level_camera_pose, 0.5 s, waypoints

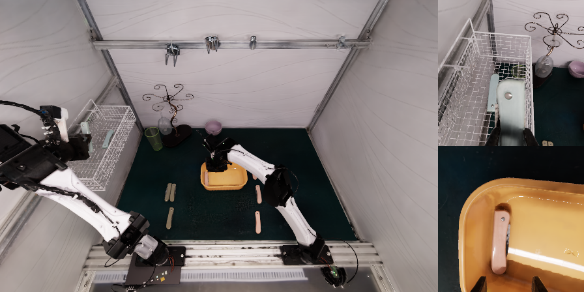R -32 785 491, -28 95 13, 96 26 14, 37. L -413 403 368, -5 42 90, 100 -3 7, 20. Camera 879, 0 77 64, 100 0 0
R492696373472595513596526514037 L397601342495542590600497507020

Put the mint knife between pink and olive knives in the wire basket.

L387602343500543590600499500016
